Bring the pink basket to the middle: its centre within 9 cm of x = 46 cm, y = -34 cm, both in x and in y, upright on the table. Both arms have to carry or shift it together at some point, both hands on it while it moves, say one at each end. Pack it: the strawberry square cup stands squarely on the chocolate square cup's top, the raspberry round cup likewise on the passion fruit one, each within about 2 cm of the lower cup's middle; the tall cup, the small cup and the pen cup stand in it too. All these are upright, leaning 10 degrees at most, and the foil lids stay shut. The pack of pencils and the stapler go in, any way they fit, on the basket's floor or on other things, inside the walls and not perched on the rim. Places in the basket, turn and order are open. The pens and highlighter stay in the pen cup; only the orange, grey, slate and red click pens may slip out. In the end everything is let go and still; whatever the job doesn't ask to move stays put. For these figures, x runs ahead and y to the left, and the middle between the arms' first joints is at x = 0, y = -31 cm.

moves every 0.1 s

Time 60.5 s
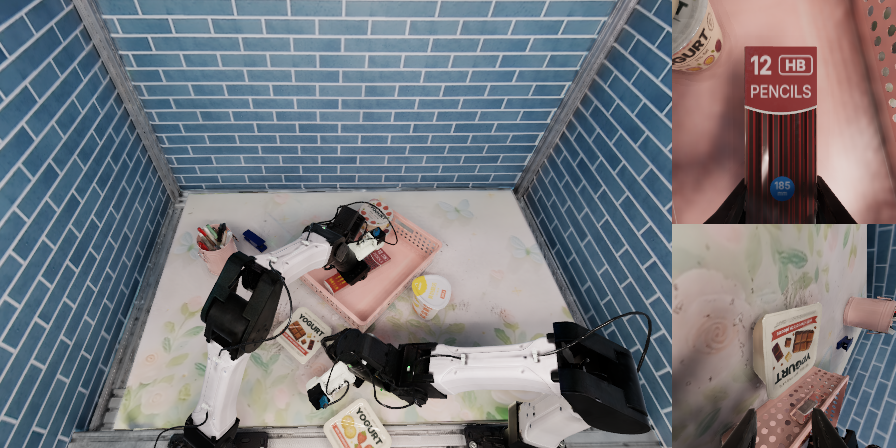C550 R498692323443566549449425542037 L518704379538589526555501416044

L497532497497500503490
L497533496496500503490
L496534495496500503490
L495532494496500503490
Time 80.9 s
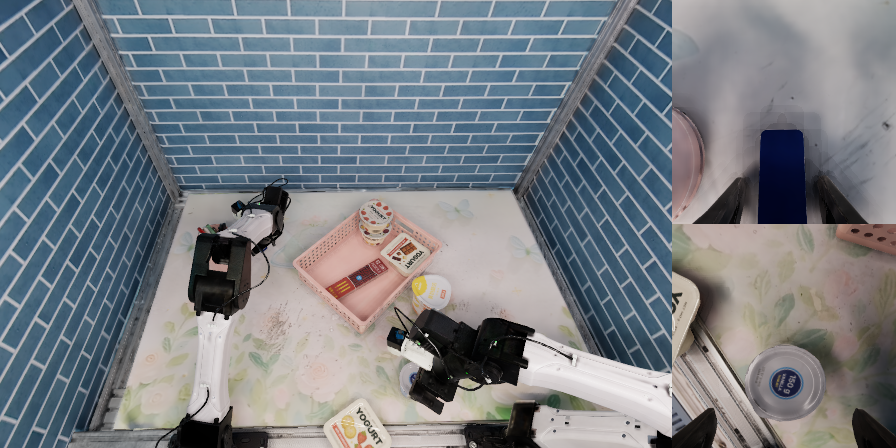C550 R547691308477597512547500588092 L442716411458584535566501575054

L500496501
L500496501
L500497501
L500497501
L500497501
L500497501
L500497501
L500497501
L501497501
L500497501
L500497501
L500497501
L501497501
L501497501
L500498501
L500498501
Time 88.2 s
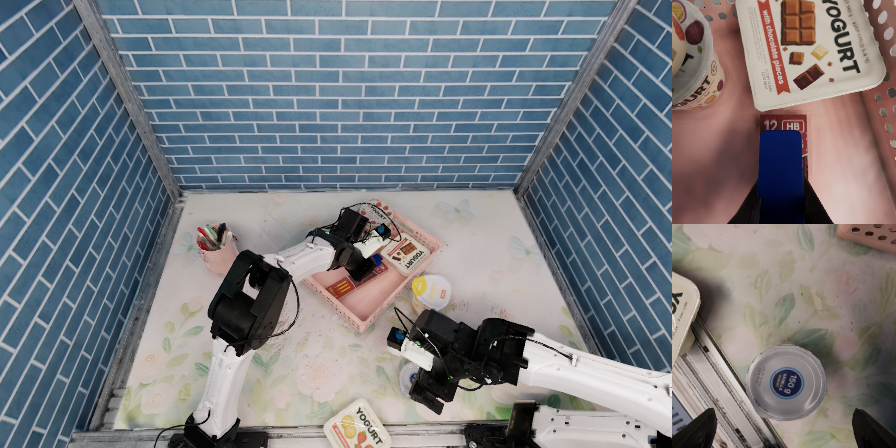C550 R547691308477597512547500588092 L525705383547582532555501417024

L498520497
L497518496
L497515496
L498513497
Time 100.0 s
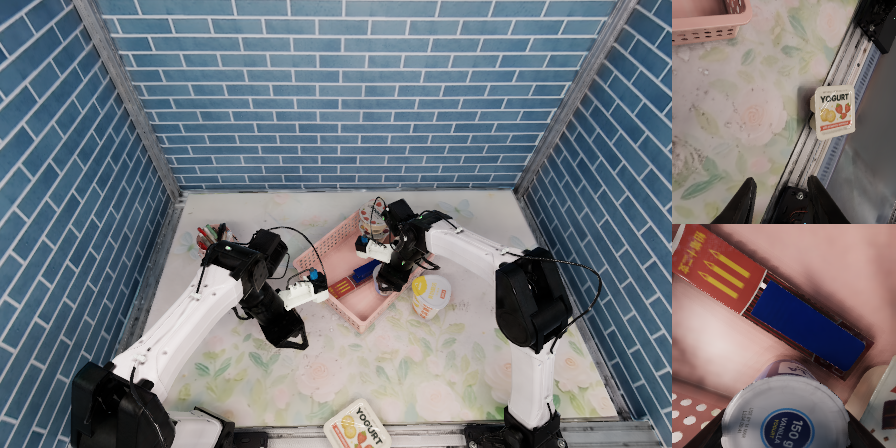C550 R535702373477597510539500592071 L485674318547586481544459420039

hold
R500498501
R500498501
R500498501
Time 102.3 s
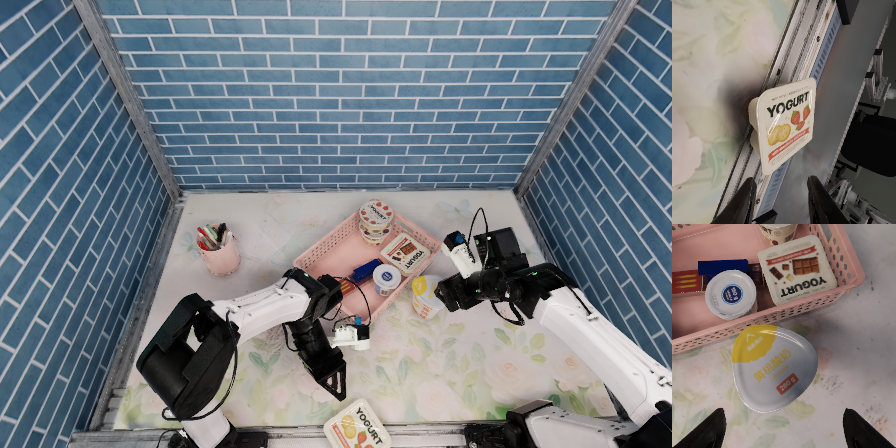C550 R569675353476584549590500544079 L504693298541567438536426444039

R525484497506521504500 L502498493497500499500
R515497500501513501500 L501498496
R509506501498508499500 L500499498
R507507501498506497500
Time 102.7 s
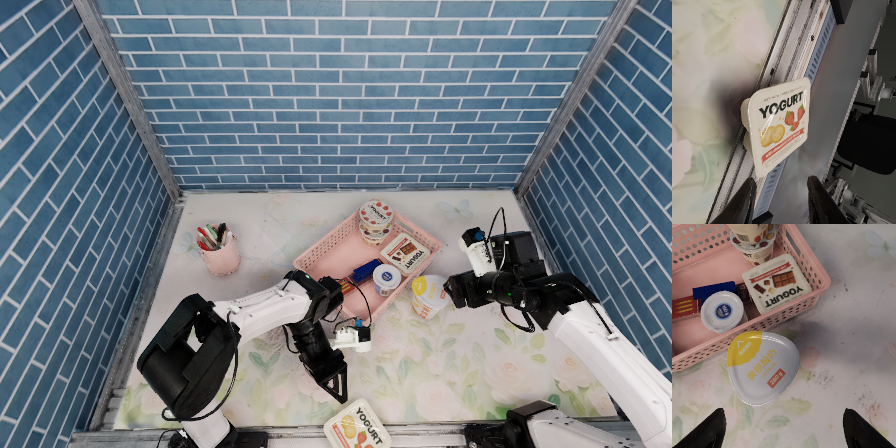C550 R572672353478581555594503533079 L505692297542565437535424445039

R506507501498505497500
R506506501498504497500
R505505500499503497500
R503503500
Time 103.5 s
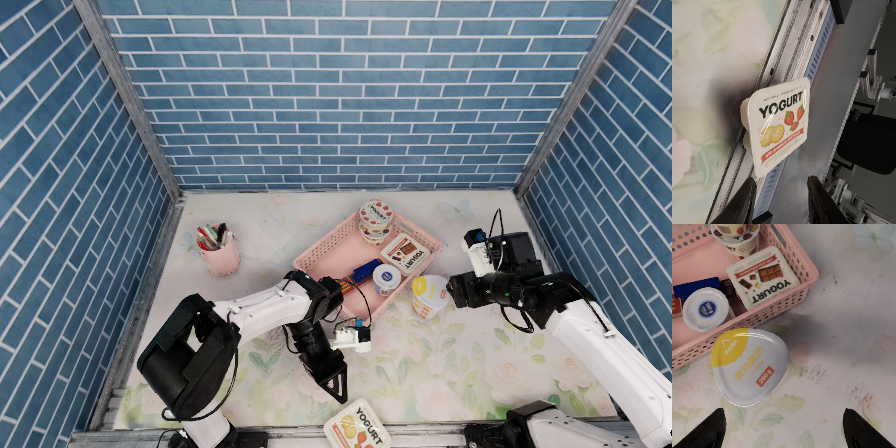C550 R574673353484582555596500529079 L505692297542565437535424446039

R498499500
hold
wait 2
L499513500
L499524500
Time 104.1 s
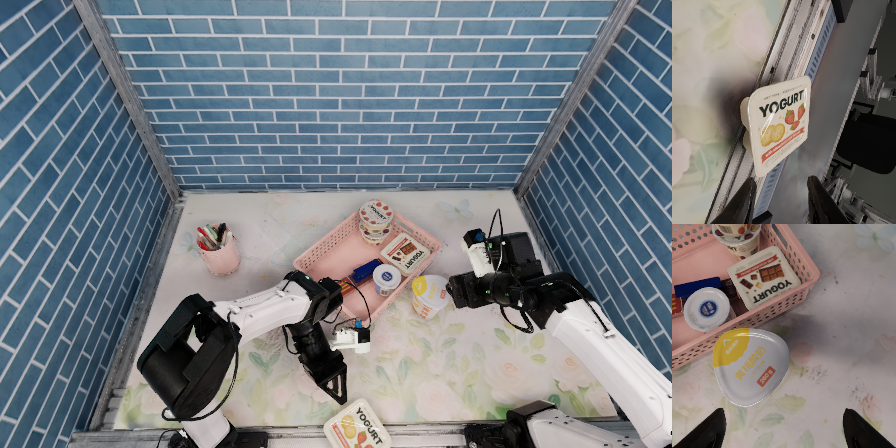C550 R574673353483582555596500529079 L505693296542565436536424446039

L499531501
L502531504
L504523507503500497500
L508516504504500497500
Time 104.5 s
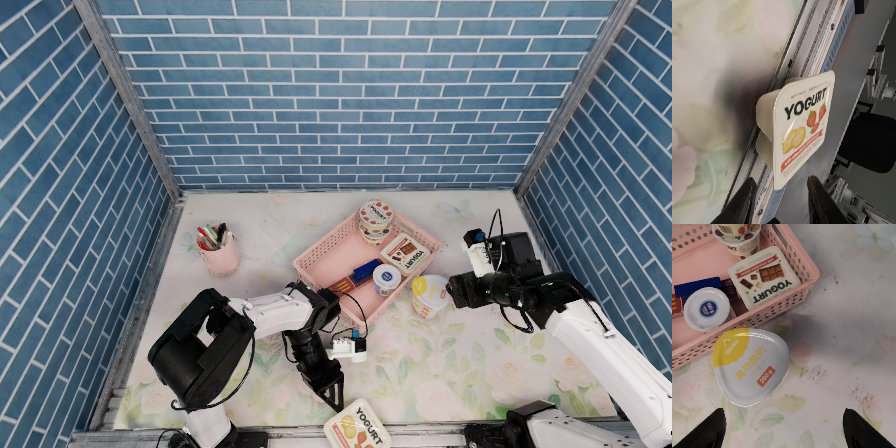C550 R574673353483582555596500529079 L503701295541564435537423448039

L510512500504500497500
L510510498503499498500
L510508497502499498500
L511506498502499498500
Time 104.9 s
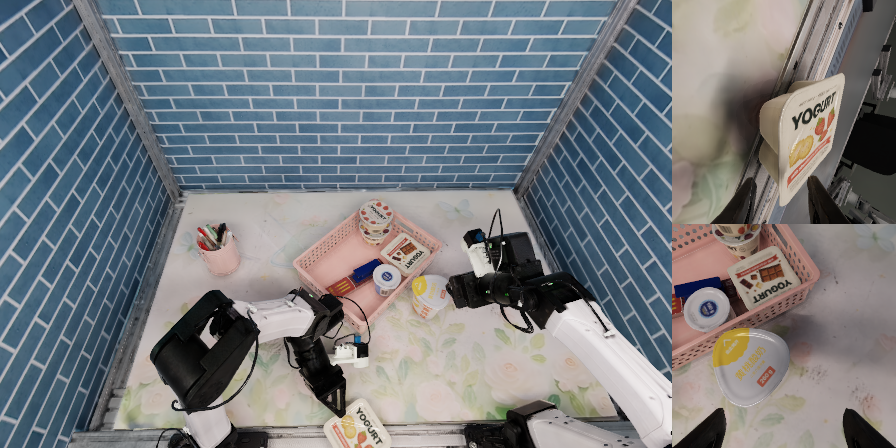C550 R574673353483582555596500529079 L504704293540565436537424447039

L511504498502499497500
L511504497502499497500
L510503499501499497500
L509501501502499497500
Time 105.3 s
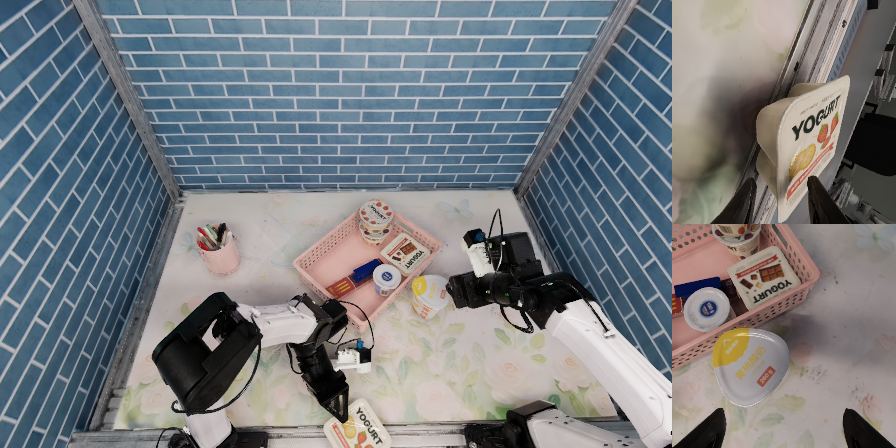C550 R574673353483582555596500529079 L506706291540565436537424446039

L508499503502499497500
L507499503502499497500
L506498503501499497500
L505498503501499497500
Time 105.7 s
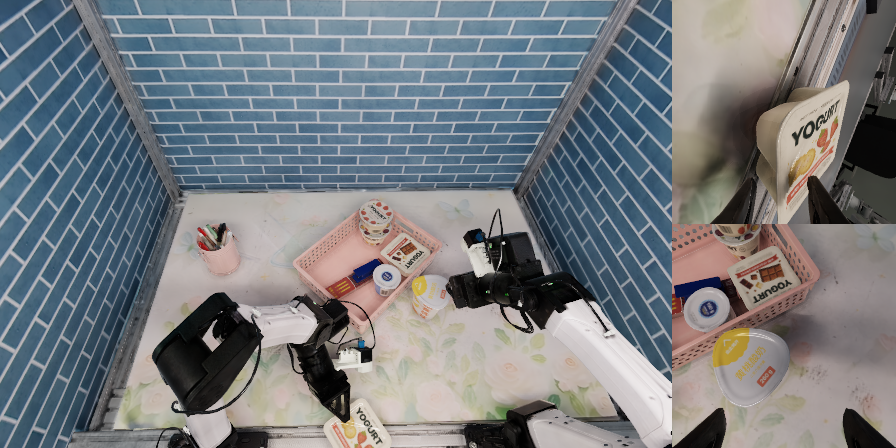C550 R574673353483582555596500529079 L507706291541565436537424446039

L504498502
L503498502
L502499501
hold
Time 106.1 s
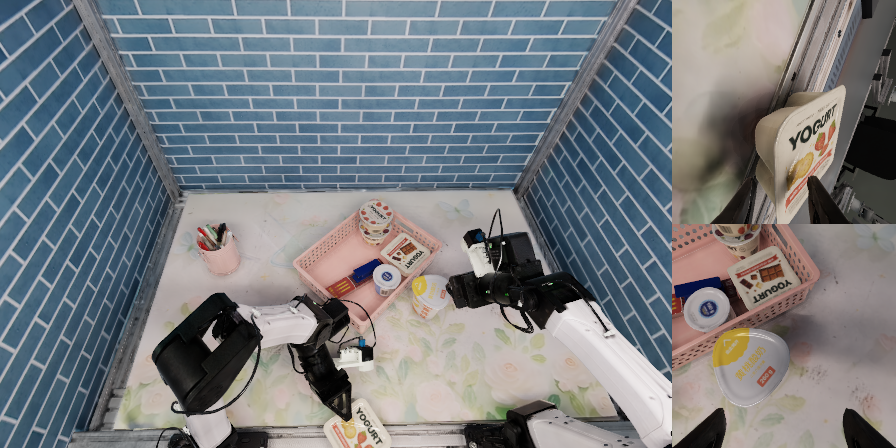C550 R574673353483582555596500529079 L507706292542565437536424446039

hold
hold
hold
hold
L500500500500500500461
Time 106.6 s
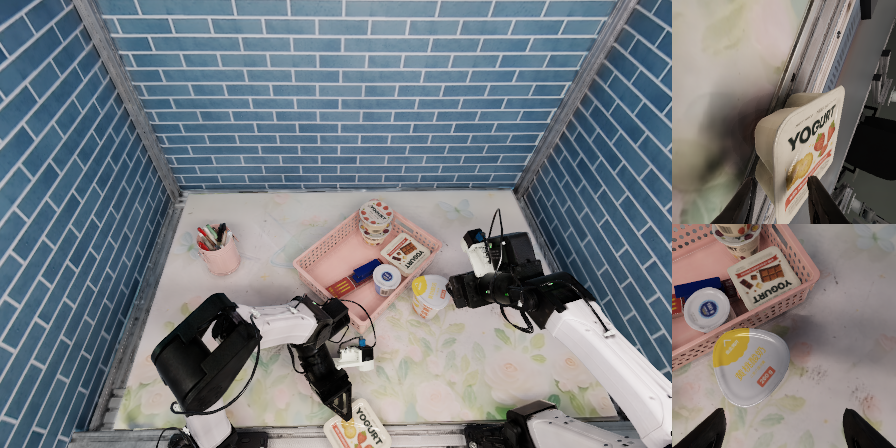C550 R574673353483582555596500529079 L508706292543565437536424446039

L500500500500500500461
L500500500500500500484
L498502501501501501494
L498503501502501501494
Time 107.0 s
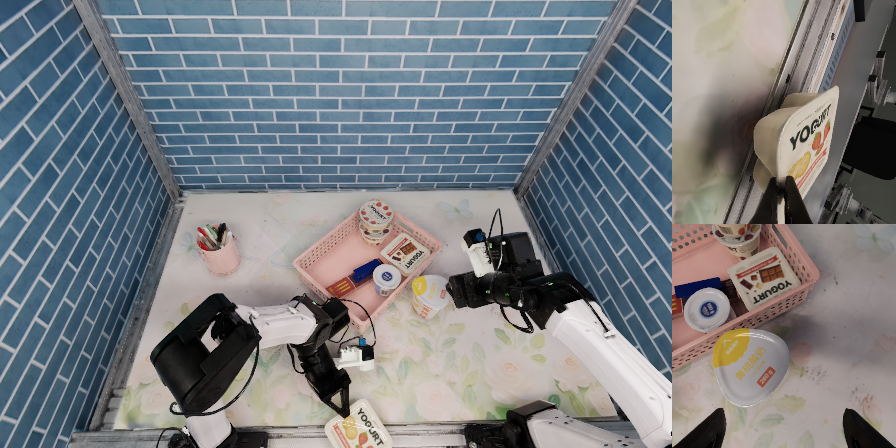C550 R574673353483582555596500529079 L508705292544564437535423447006

L498503501502501501495
L498488501
L497473501
L499454504501499501495
L502440508500497501495
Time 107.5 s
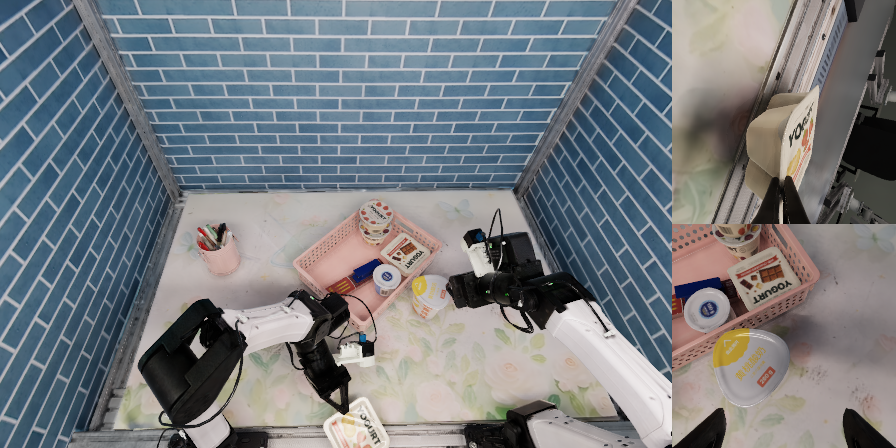C550 R574673353483582555596500529079 L508700292543566438535424445004

L510434525498486499500
L515433539496476499500
L520435552494467498500
L524435558493463497498
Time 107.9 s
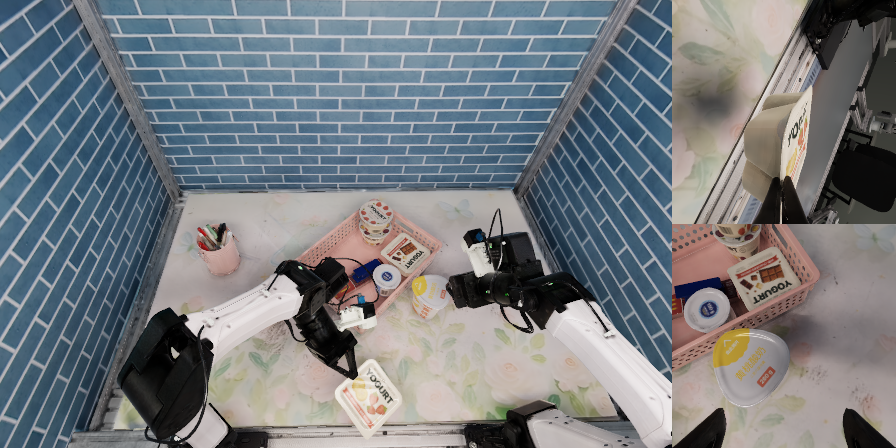C550 R574673353483582555596500529079 L512680306556567452546426450003

L529441562492461495498
L533447568493459492498
L536458573495457490498
L538466578497456490498
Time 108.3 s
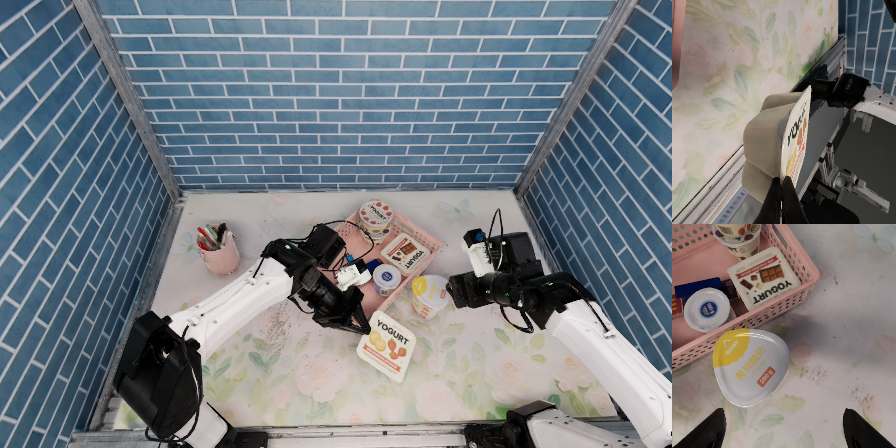C550 R574673353483582555596500529079 L519670322570565470559424473003

L539472583500455490498
L539475588502454489498
L540478592503454489498
L540479594504454489498
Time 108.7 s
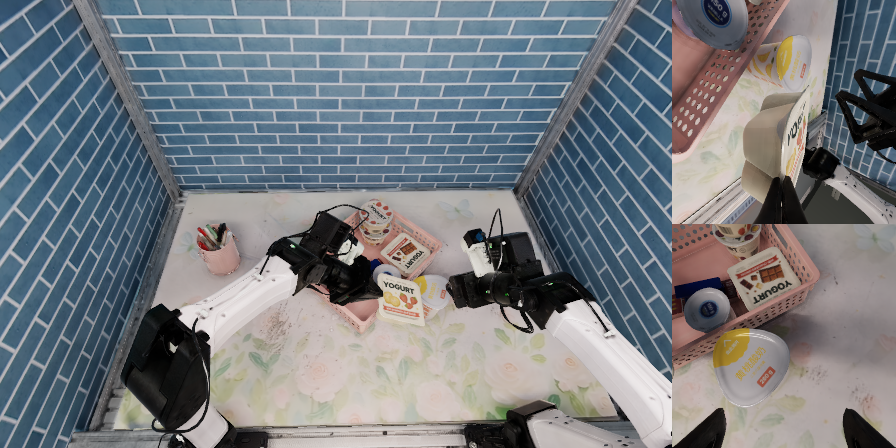C550 R574673353483582555596500529079 L528670345577564504564423506003

L540476595506454488499
L540471595508453487499
L538476595509454487499
L535483594509454487499
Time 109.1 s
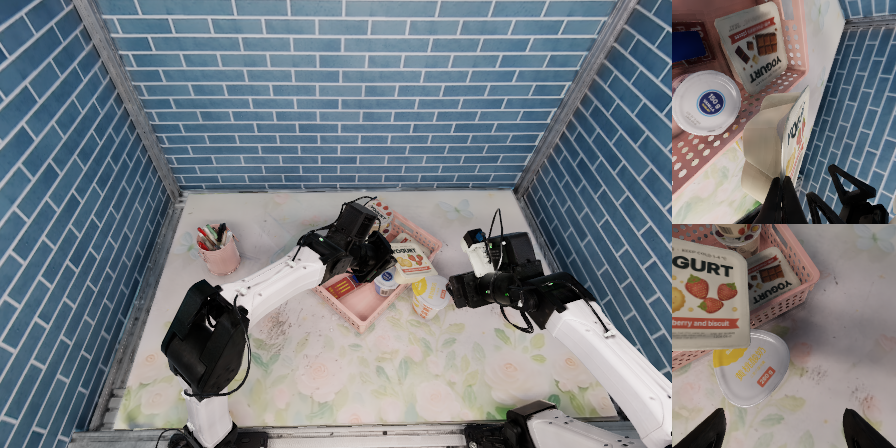C550 R574673353483582555596500529079 L537672366570564532558423528002

L527495578509462488499
L519503562509470489499
L511494542509480490499
L509480531510487490499
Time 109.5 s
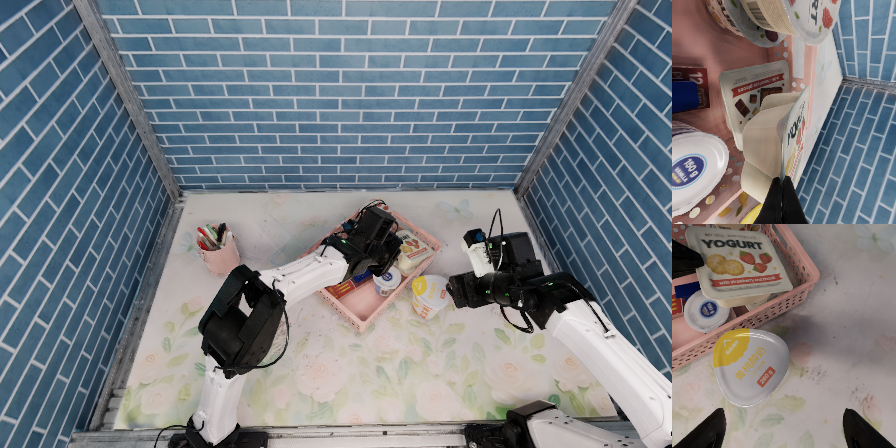C550 R574673353483582555596500529079 L542682382557564551547423544002

L509469524511492489499
L511466520511495490499
L511468518510496491499
L510470516509497491499
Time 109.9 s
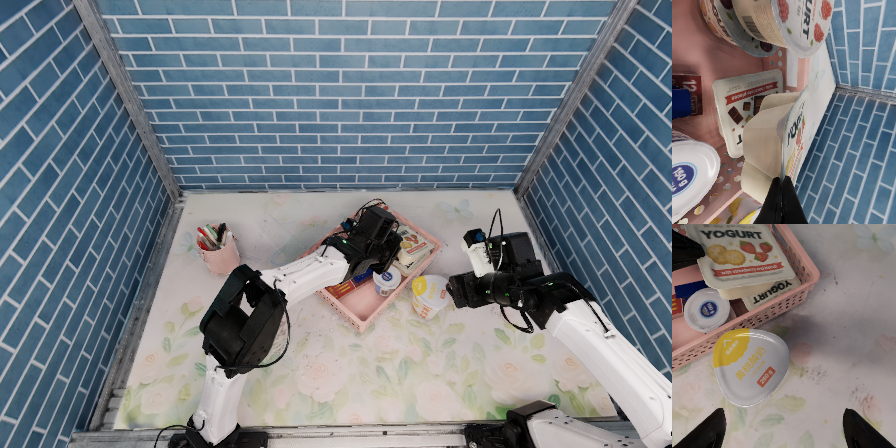C550 R574673353483582555596500529079 L542680384556561555543421543002

L510472515509498492499
L508479512507499494499
L505487508505499496499
L503495504502500498499
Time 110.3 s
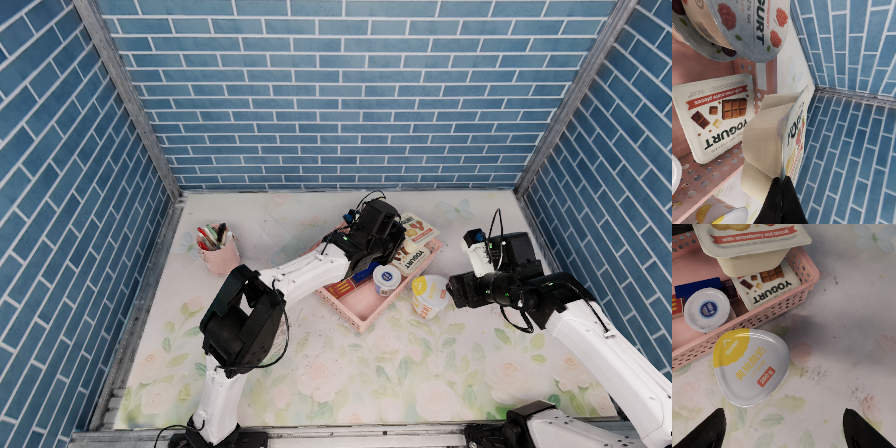C550 R574673353483582555596500529079 L544673387559554560538416539002

L501502502
L500504500
L500503500
L499501499
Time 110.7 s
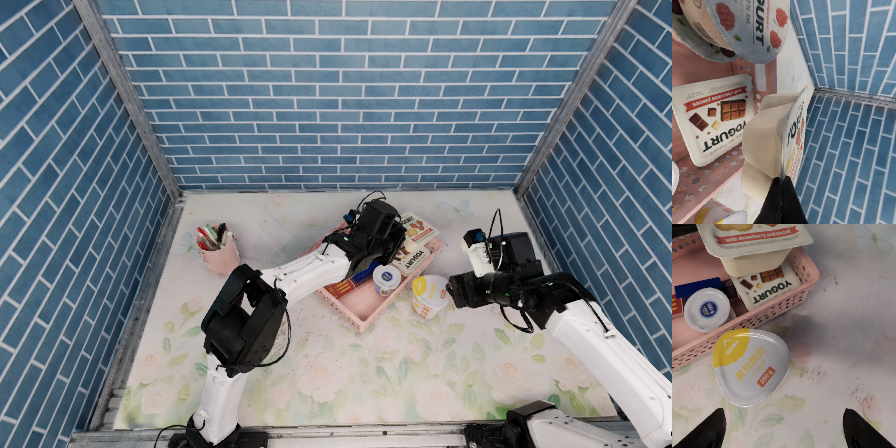C550 R574673353483582555596500529079 L544674387559554561537416538002

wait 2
L502507500
L505514501
L505525501
L504533501
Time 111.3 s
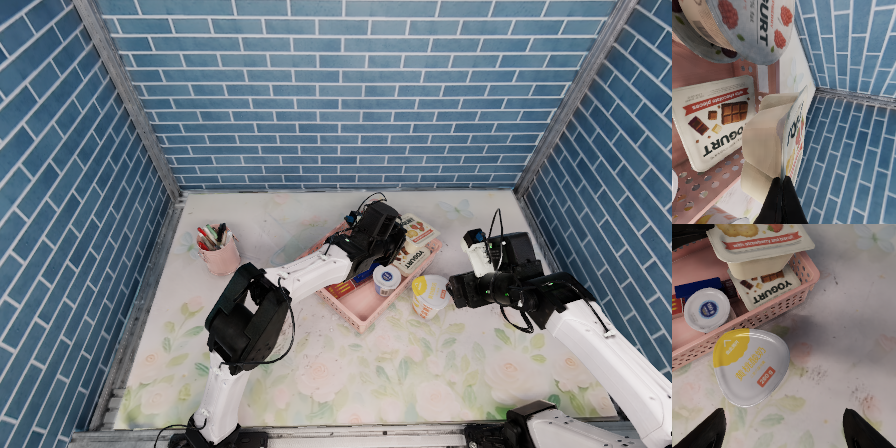C550 R574673353483582555596500529079 L545676388559553561537415538002

L502534499
L501533497
L500527496
L500522496
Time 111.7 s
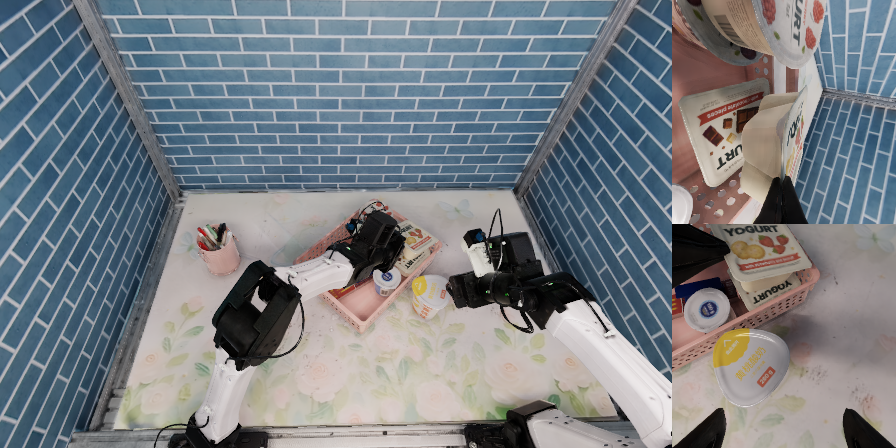C550 R574673353483582555596500529079 L546684389559554561537416538002

L500519496
L500519496
L499521496
L499523495
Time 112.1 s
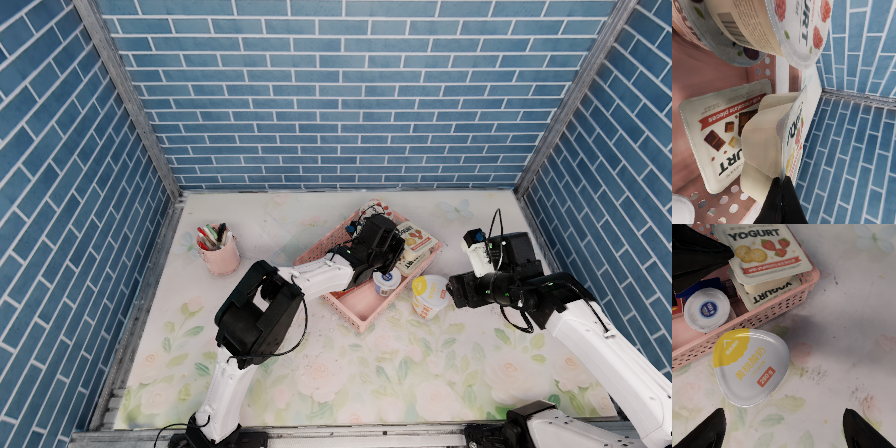C550 R574673353483582555596500529079 L546686389559552561536415537002

L499523495
L498521494
L498518494
L498515494
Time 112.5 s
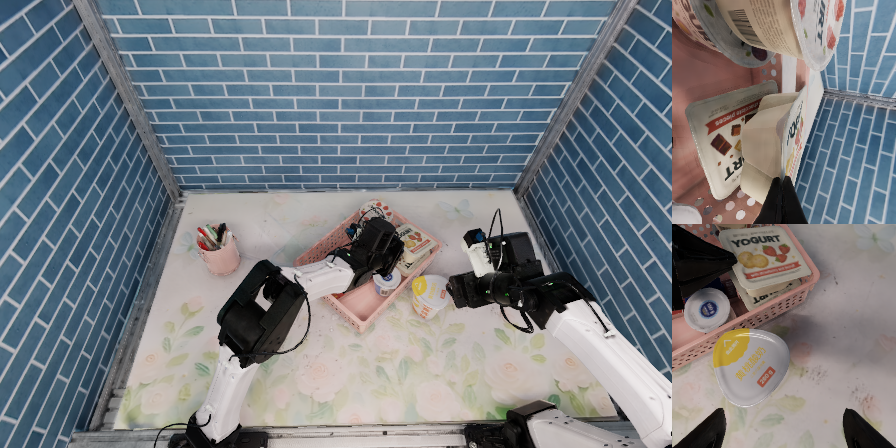C550 R574673353483582555596500529079 L546689389560552561536415537002

L498514494
L498514494
L498515494
L498515494
